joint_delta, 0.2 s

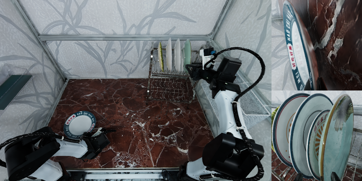R joints -20 91 88 -15 -46 -8, 465 -351 382, 87 43 -22, 43 -90 -8, 40. L joints -49 94 22 -10 -62 10, 233 257 21, 70 53 -48, -41 -26 -87, 6. Camera -49 -59 799, 64 0 -77, 0 -100 0

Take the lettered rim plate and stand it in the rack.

R480443449503457465501 L499400532383485502494
